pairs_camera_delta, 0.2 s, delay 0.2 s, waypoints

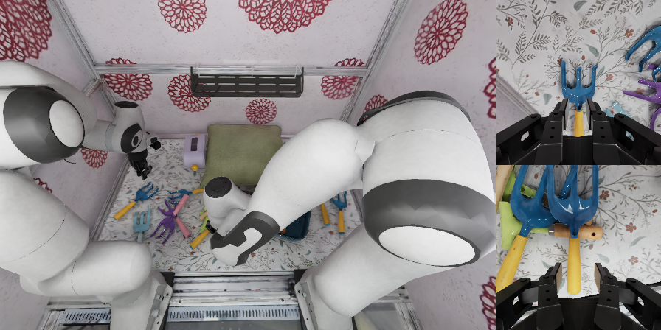R -79 264 783, -1 64 77, 98 17 -12, 40. L -456 39 914, -18 73 66, 82 48 -31, 23. Camera 868, 1 -63 -78

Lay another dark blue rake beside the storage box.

R: position x=-6 y=+3 z=+5 rotation rx=+0.2 ry=+0.1 rz=+0.0 grip=+1 | L: rotation rx=+0.4 ry=+0.4 rz=+0.0 grip=+1
